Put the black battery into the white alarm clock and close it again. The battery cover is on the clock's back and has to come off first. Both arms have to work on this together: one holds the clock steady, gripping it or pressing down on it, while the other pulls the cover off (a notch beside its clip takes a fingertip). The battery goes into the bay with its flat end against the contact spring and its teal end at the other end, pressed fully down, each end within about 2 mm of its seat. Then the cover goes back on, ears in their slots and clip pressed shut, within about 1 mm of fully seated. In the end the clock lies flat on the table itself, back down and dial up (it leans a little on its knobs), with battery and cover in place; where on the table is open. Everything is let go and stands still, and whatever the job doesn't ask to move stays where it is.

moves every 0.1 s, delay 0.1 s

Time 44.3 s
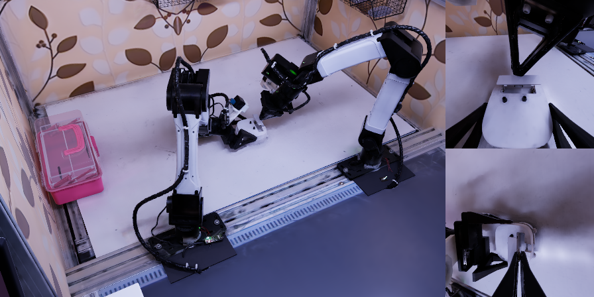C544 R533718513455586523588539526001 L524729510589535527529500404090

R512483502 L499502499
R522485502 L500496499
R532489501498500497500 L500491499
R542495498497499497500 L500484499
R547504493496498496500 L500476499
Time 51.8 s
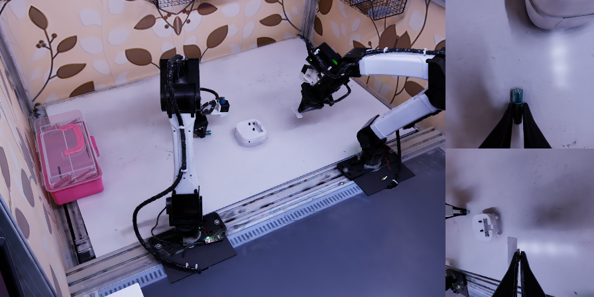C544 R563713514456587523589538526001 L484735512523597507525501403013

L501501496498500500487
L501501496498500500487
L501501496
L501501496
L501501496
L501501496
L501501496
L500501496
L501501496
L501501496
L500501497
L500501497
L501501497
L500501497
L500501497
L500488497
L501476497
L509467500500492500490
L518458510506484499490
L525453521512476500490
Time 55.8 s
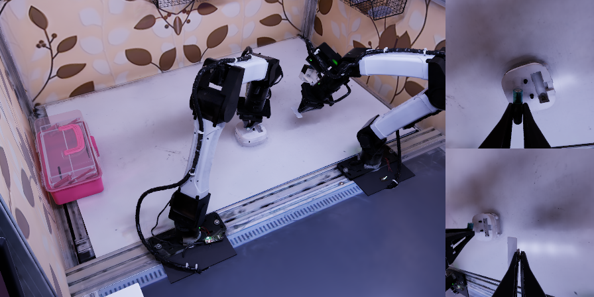C544 R563713514456587523589538526001 L521721505485597518599514504013

L519484523514486494490
L522485523513487494490
L524485523513488494490
L524485524513488494490
L522485523513489494490
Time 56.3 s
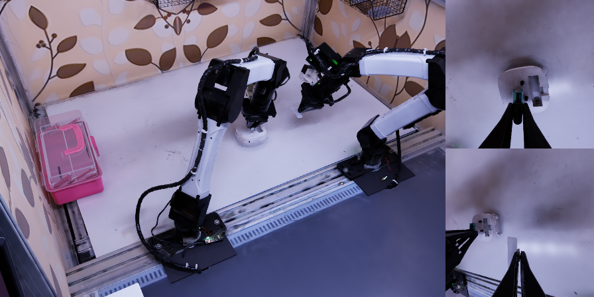C544 R563713514456587523589538526001 L524721506481597518597516518013

L519484522513492494490
L517484521512495494490
L516484522512497494490
L516483522512498494490
L516484522512499494490
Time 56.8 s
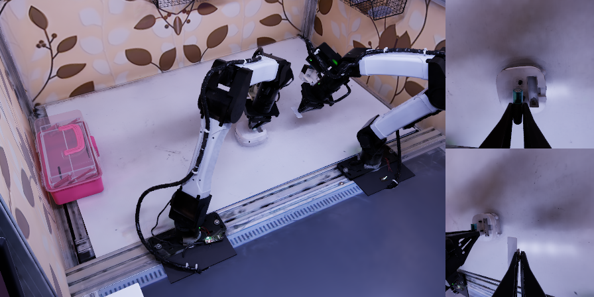C544 R563713514456587523589538526001 L525722506479596518595516525013

L517484522512499493490
L515486520511499494490
L512489517508499495490
L507492512506500496490
L504495507504500498490
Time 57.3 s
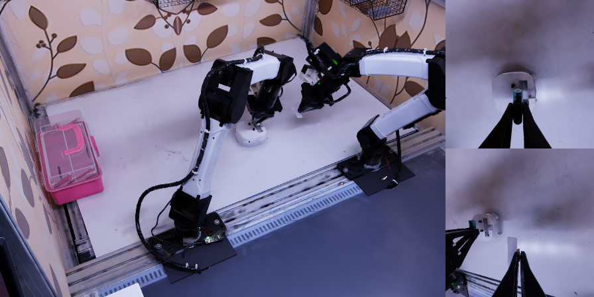C544 R563713514456587523589538526001 L529719510482595525596511527013

L501499502
hold
L499500498
L499500498
L499500498
L499500498
L499500498
L499500498
L499500498
hold
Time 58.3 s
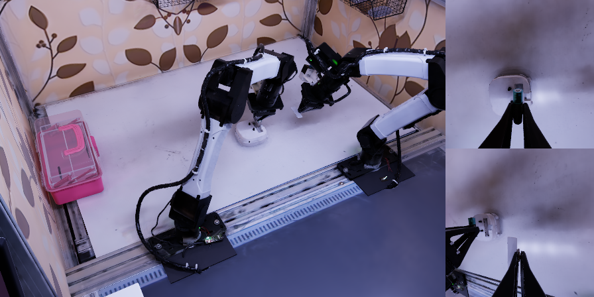C544 R563713514456587523589538526001 L529718511484595527596509528013

hold
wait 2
L500503498498496498490
L501506496496493497490
L502509495495490496490
L503509496495492496490
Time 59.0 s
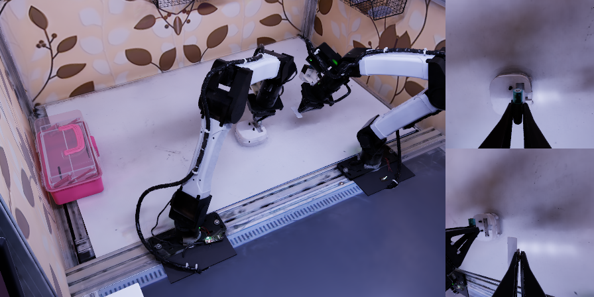C544 R563713514456587523589538526001 L529718511483595526595509530013

L504511499496494497490
L504513501496496498490
L504516501496498498490
L504517501497498498490
L504515501497499498490
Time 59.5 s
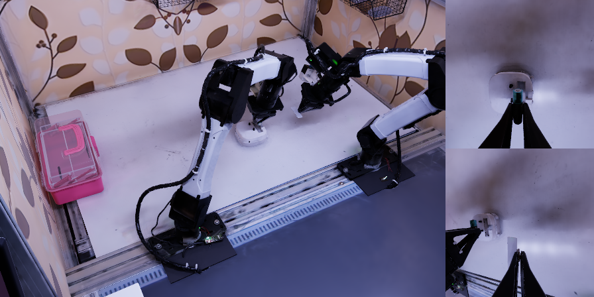C544 R563713514456587523589538526001 L529719510483596524593508535013

L503514501497499498490
L502514501497499499490
L503514500497499499490
L503514500497499499490
L502514500497499499490
L502512500497499499490
L502507500
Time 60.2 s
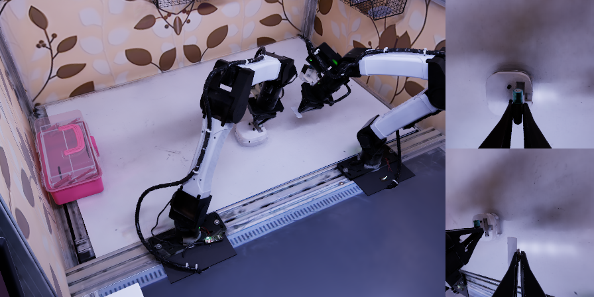C544 R563713514456587523589538526001 L530722510483596522593508536013

L502502500
hold
L501498502
L500498501
L500498502
L500498502
L500498502
L500498501
hold
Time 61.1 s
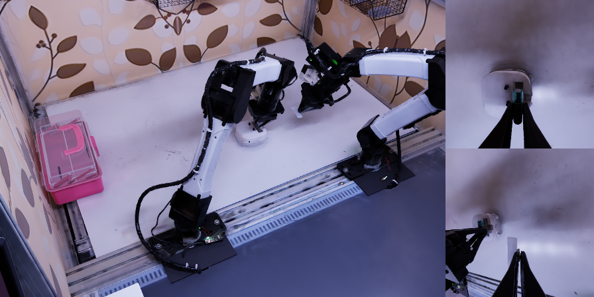C544 R563713514456587523589538526001 L530723509484597521593508536013

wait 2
L499502501
L498504501
L498507501
L497509501
L497510500
L497512499
L497512498
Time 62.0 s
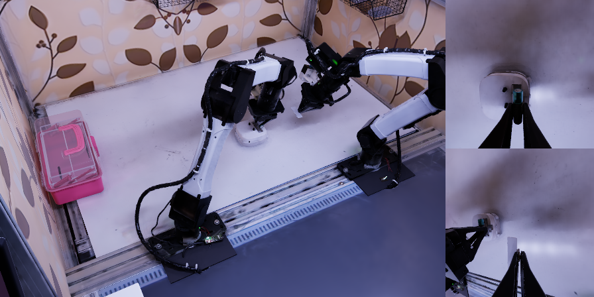C544 R563713514456587523589538526001 L531723511485596522593506536013

L497512497
L496510497
L496509496
L496508497
L496508496
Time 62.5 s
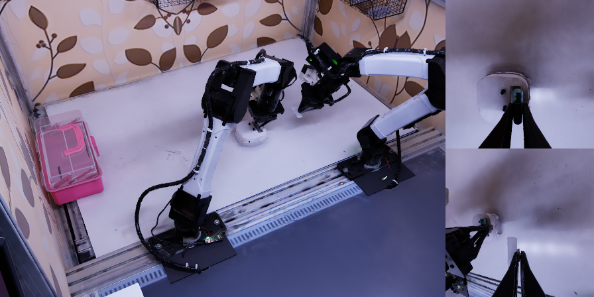C544 R563713514456587523589538526001 L531725511485596522593506536013

L496507497
L496507497
L497506497
L498504498
L499503498
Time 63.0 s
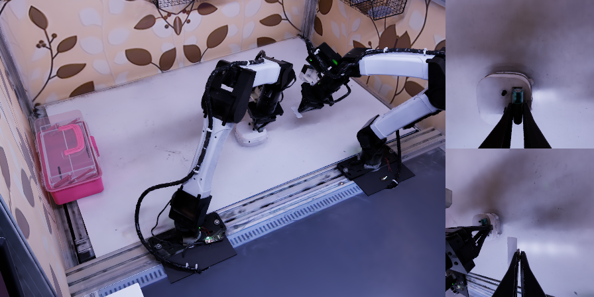C544 R563713514456587523589538526001 L530726511485596522593507537013

L499502498
L499502497
L499502497
L499502497
L499502497
L499502497
hold
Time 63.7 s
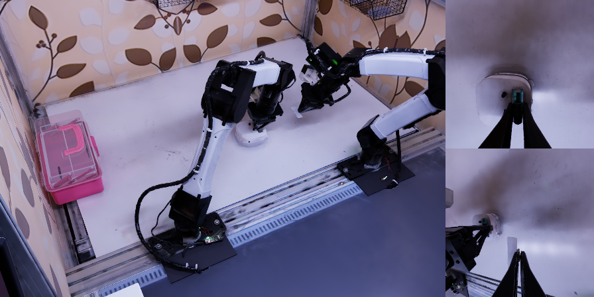C544 R563713514456587523589538526001 L530726511485596522593507537013

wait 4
L500500499500501500514
L500500499500501500505
hold
hold
hold
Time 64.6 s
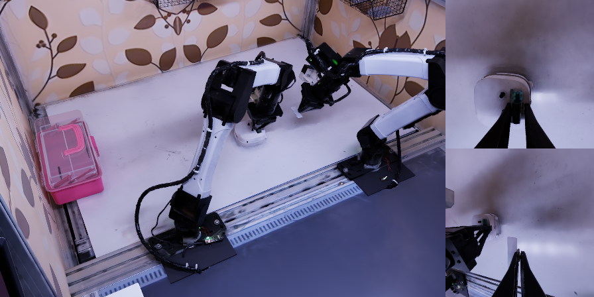C544 R563713514456587523589538526001 L530727511484596522593507536018

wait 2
L501496499
L501493499
L501489499
L501486499
L501484498495500496500
L502482496491500492500
L503480498488499489500
L504483500488499488500
